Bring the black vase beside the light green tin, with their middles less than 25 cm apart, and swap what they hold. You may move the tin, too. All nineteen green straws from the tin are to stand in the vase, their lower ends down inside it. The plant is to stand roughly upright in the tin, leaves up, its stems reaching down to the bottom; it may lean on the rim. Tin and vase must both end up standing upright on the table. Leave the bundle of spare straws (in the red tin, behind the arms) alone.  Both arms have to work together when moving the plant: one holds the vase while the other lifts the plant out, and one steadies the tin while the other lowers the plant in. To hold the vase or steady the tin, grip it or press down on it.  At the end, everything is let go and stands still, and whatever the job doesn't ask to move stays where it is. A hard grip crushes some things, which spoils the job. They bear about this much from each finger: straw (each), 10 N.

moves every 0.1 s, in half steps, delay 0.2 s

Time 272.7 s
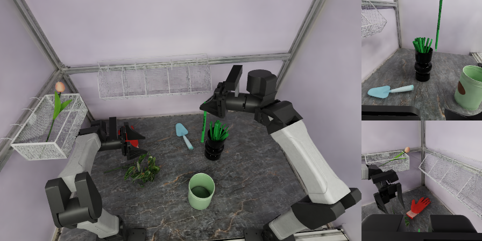C549 R514612359410523538540504592004 L458663351595513528528499404074

R500506502
R519518517
R536530534
R555532552
R558534558
R537528547498492500500
R533530550496490500500
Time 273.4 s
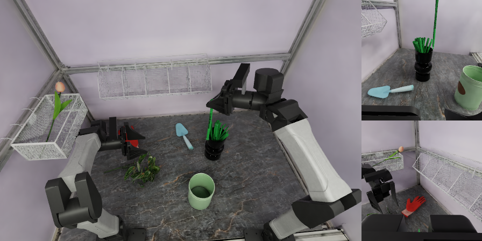C549 R523613365412522543544503590004 L458663351595513528528499404074

R536528557496490500500
R533524550496490500500
R529550544496492498500
R516578531494490498500
R505604522494490500500
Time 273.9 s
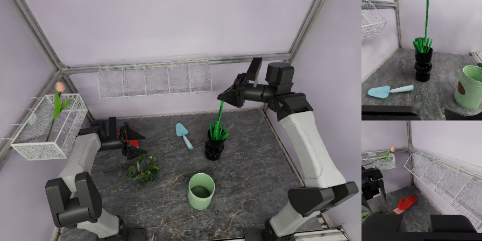C549 R533614375412521543545502589004 L458663351595513528528499404074

R497614518496492500500
R497582512504494500500
R495556508514496503500
R496546506520496503500
R496554504518496503500
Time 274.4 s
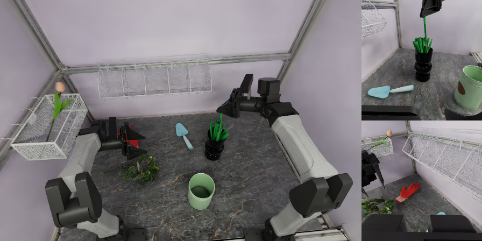C549 R534636377412527538542511590004 L458663351595513528528499404074

R495560510516496503500
R495568512514496503500
R495574510512496503500
R496568506512496503500
R496558506514496503500
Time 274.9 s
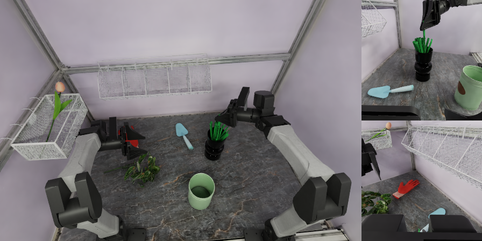C549 R534651377411526538542510590004 L458663351595513528528499404074

R497536508516498503500
R497520508514498503500
R497506508514498503507
R498502506510498503507
R498504502508498501506
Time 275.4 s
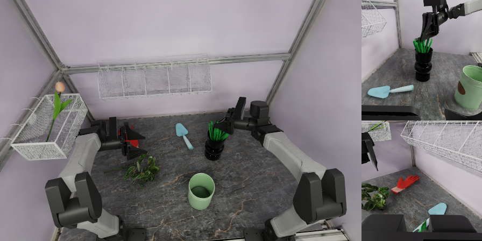C549 R534660377411525538541508591005 L458663351595513528528499404074

R500508500
R500510498
R500510498
R500510498502498500516
R500508498500498500516
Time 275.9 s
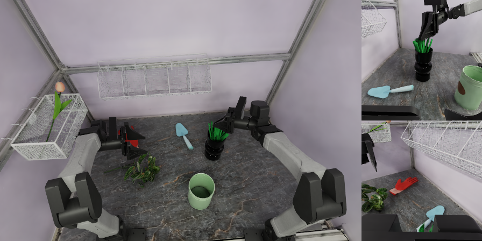C549 R533659378411523539541505591011 L458663351595513528528499404074

R500506498498500500508
R500506498
R500506498
R500506498
R500502496
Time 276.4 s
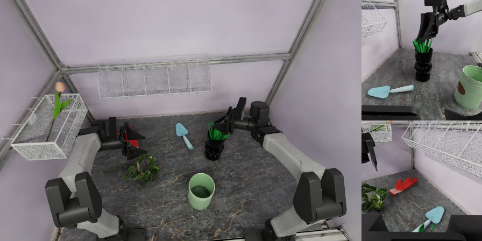C549 R533659378410522539540504591028 L458663351595513528528499404074

R502500496
R513472491
R525444486
R544414477
R554388472
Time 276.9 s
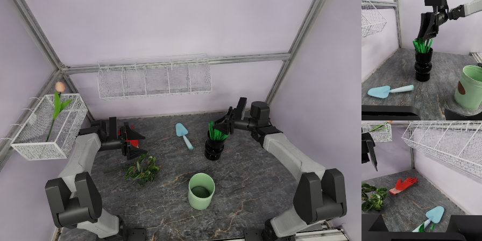C549 R535659377411523539541506591028 L458663351595513528528499404074

R547396453500500496500
R535420434495500492500
R501474420485504485500
R480514416477508480500
R465540417474514474500
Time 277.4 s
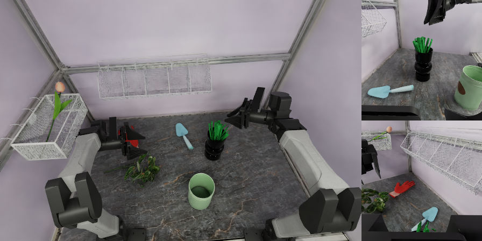C549 R544642372413524542544502590028 L458663351595513528528499404074

R474544442477514478500
R481552449476518476505
R485556451476524474505
R482556445476524472500
R477552432476524472505
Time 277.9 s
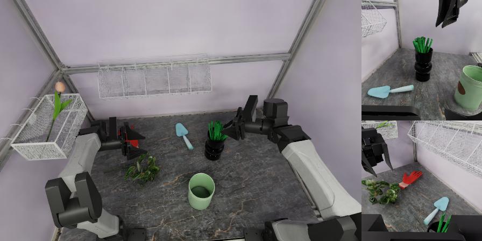C549 R538645357417537542547505588030 L458663351595513528528499404074

R482548435476528472505
R484552437474532470500
R484554435474532470500
R486556435474534468500
R490556435474536468500
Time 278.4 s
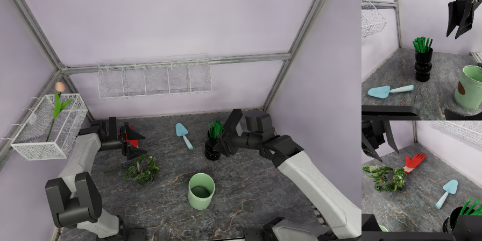C549 R529653342428555542554506584036 L458663351595513528528499404074

R494554441478534470500
R499552452482534473500
R502548464484530477500
R504544472485528479500
R505546486487522483500
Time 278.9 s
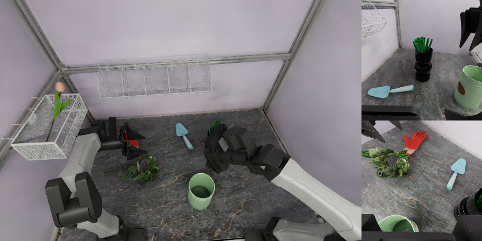C549 R524660329441568542562505578036 L458663351595513528528499404074

R507548492491518485500
R506546498493514489500
R502538498495510492500
R496528502496508496500
R492522503498506498500
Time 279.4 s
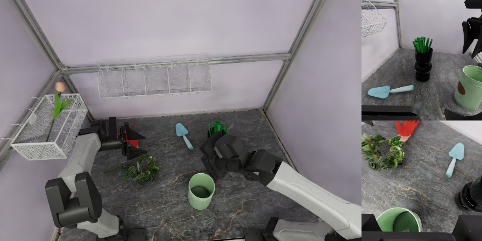C549 R525667326450575543568504573036 L458663351595513528528499404074

R490520505
R488514505
R485508507502506502500
R485500507504506502500
R485498507504506502500
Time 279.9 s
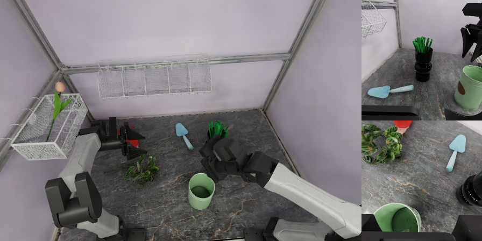C549 R526671325452577542569504572036 L458663351595513528528499404074

R487498507
R489500507
R491500507
R494502506
R496504504
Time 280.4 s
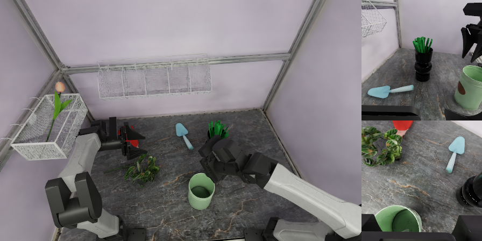C549 R525671325452576544570504571036 L458663351595513528528499404074

R498502502
hold
hold
hold
R498512498
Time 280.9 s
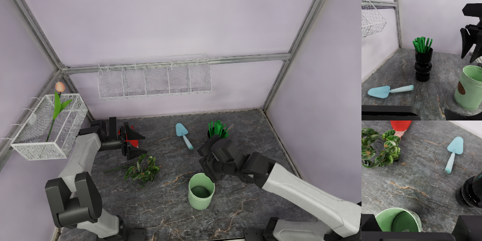C549 R524671326452576544571504570036 L458663351595513528528499404074

R500524500
R500536498
R502540498
R500524500
R498516502
R496512502
R498516500
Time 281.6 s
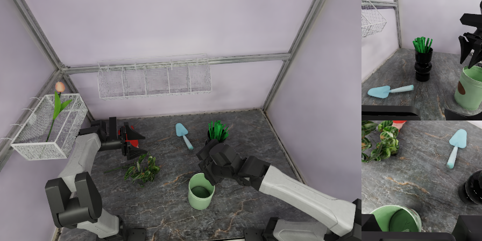C549 R525678326454577543571503570036 L458663351595513528528499404074

R500510500
R500508500
R500508500
R502512500
R502514498
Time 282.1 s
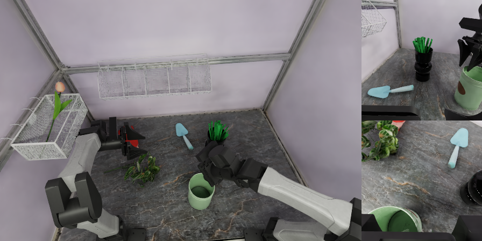C549 R524682326453577544571504570036 L458663351595513528528499404074

R500506500
hold
hold
R502496498502500502493
R502498498502500502493
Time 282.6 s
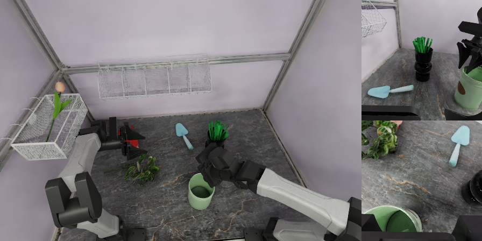C549 R524684326453577544571504570036 L458663351595513528528499404074

R504498498500500502487
R502496498500500502487
R502494498502500502487
R502494498500500502493
R502498498500500500492
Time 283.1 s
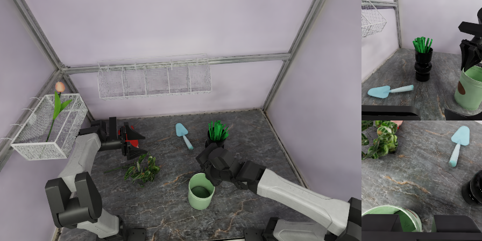C549 R524684326453576544571504570012 L458663351595513528528499404074

R500500500500500500495
hold
hold
R500492502
R500482504500498500514
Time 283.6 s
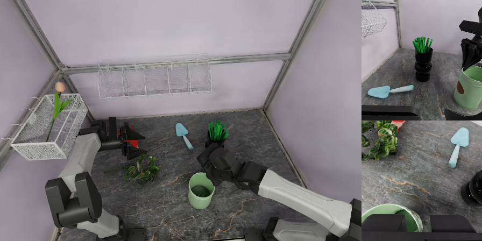C549 R524684326452576544571504570003 L458663351595513528528499404074

R502482524500500500496
R505480544
R504488552498498498495
R501500548498494498500
R494506528498490498500
R489504513500490500500
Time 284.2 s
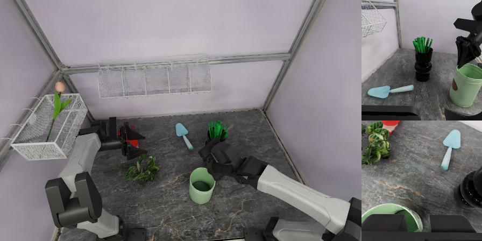C549 R527683332455576546574503567003 L458663351595513528528499404074

R487504509500490500514
R489504509500492500500
R489504507500494500500
R491504507500494500488
R493504508500494498489
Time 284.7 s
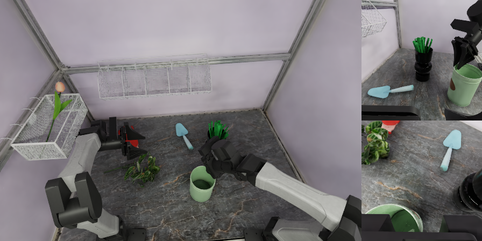C549 R526683333453576545573504569018 L458663351595513528528499404074

R493504508
R495504508
R496502506
R498496504
R498494502500500500525
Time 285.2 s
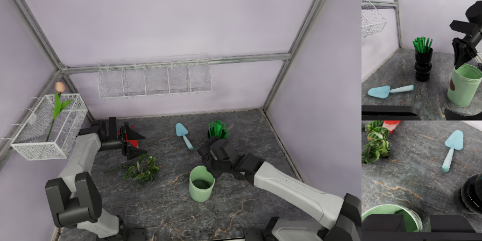C549 R525684334453576544571504570005 L458663351595513528528499404074

R500494502500500502525
R500494500500500502513
hold
hold
hold
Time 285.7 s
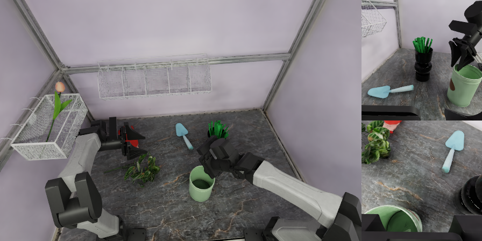C549 R525684334452576544571504571030 L458663351595513528528499404074

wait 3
R500496498
R500470498
R502446498
R502430496502498502500
R507436492500494502500
R517466483500484506500
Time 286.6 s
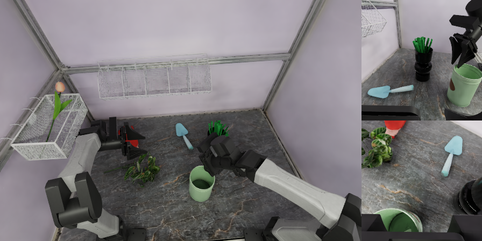C549 R524675335450574546570504571030 L458663351595513528528499404074

R524486478501476512500
R524498476503474514500
R514510475503472514500
R501514482503470514500
R499512488505470516500
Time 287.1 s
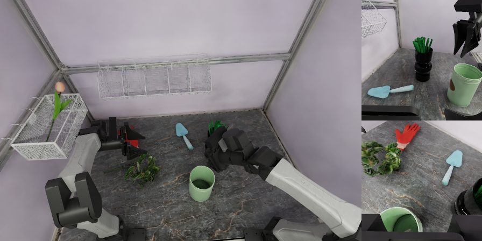C549 R527668334441569543564508577030 L458663351595513528528499404074

R501508488508468523494
R501504484512464527494
R499500482514460531492
R497496482516456533500
R497496482516454533491
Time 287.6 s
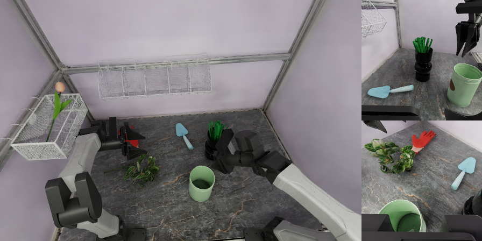C549 R529669332427560533550513586021 L458663351595513528528499404074

R497496478518452533500
R498496476518450535500
R498496472520450537500
R496498476514462527500
R496498476514462527500
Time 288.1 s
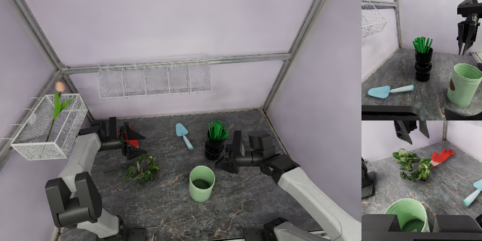C549 R531668330410540516523514596011 L458663351595513528528499404074

R499500478514460529500
R503510484510470523500
R505516482508468523500
R504514474508462525500
R505516478503470520500
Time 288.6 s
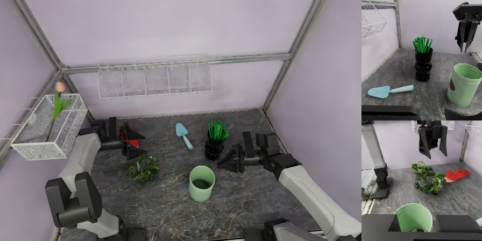C549 R532665329403525502504507600011 L458663351595513528528499404074

R503510482501482514500
R499500482501490508500
R499498488502494506500
R501502492
R500502494
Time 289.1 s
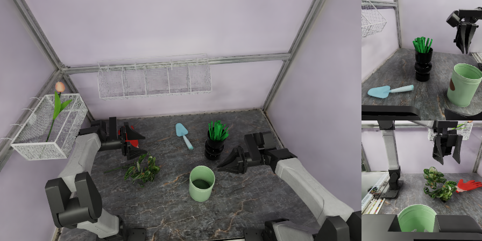C549 R532667326402516490490504599011 L458663351595513528528499404074

R500504496
R500504498
R502506500
R502506500
R500506498
R500504498
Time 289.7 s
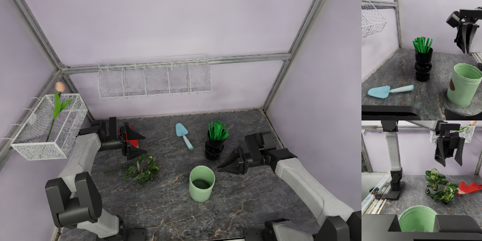C549 R532666326402515488489503599011 L458663351595513528528499404074

R500504500
R500504500
R500504500
R500504498
R500504498
R500504500
R500504500
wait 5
L498500498501494514500
L496500498502488528500
L492500493503482542500
L492496493505480548500
L487502487501476550500
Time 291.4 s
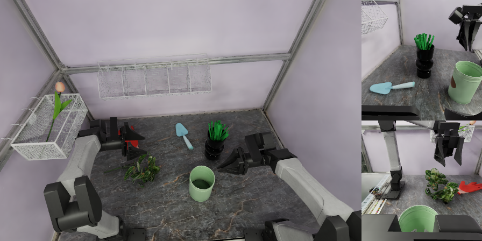C549 R532667326402515488489504599011 L457663350593521531532502405074

L481512481497472548500
L472516462493470550500
L467514448491468549500
L461512431487466547500
L458516413481464545500
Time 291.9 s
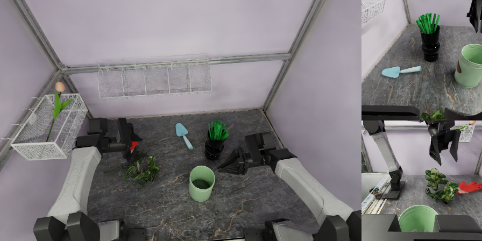C549 R532667326402515488489504599011 L456661346580543541539515409074

L465522427478470533500
L465526423476470532500
L461528419473468536500
L458524417475466542500
L453518419477466545500
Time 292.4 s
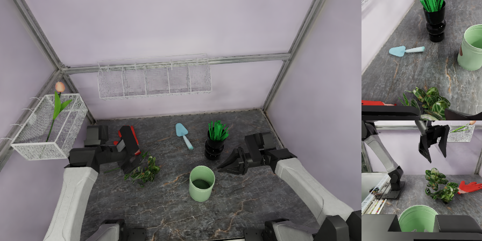C549 R532667326402515488489504599011 L452660333559564550548522415074

L448516434479464547500
L444510446481464547500
L445502458485464547500
L444498464487464545500
L448504472487466543500
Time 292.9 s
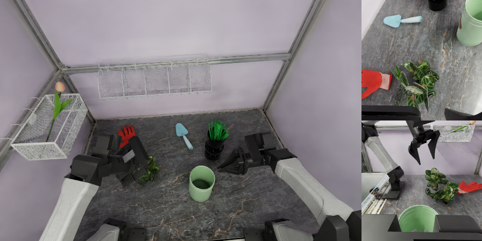C549 R532667326402515488489504599011 L448663322536580548551526418074

L449512477487468541500
L461516487490474531500
L470516496495480522500
L480518501495486514500
L486524501495490510500
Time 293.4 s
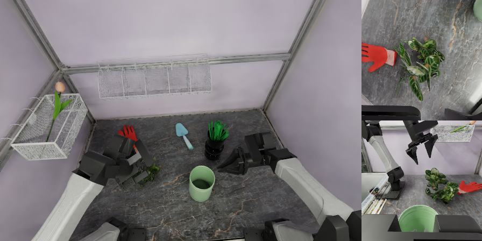C549 R532667326402515488489504599011 L442664318511588546555533424074

L492528503495494508500
L495526508496494506500
L499522512500494504500
L501514514
L499510510
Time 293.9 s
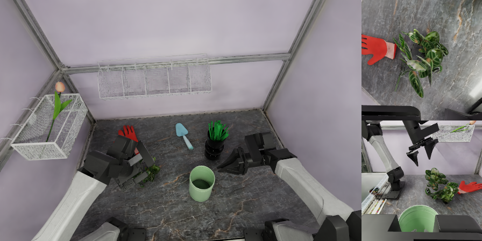C549 R532667326402515488489504599011 L440667318505590544556534425074

L499506510
L499508508
L499508508
L500508506
L500506506
